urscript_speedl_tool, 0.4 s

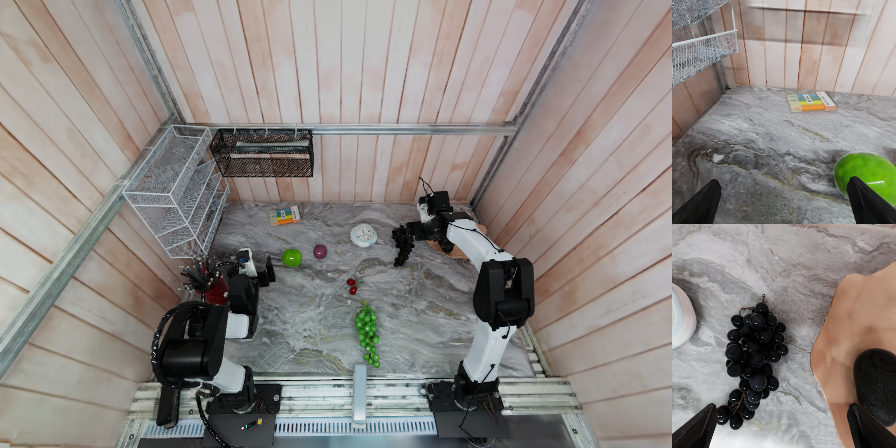R 302 783 607, -5 86 51, 99 -1 10, 94. L -279 790 495, -10 20 97, 99 -4 11, 94. Camera 909, 0 77 64, 100 1 0

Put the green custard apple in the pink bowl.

speedl(in_tool([-0.008, -0.146, 0.002, 0.15, 0.05, -0.21]), a=5) # right
rq_move(0) # right
speedl(in_tool([0.000, 0.000, 0.000, 0.00, 0.00, 0.00]), a=5) # left
rq_move(0) # left
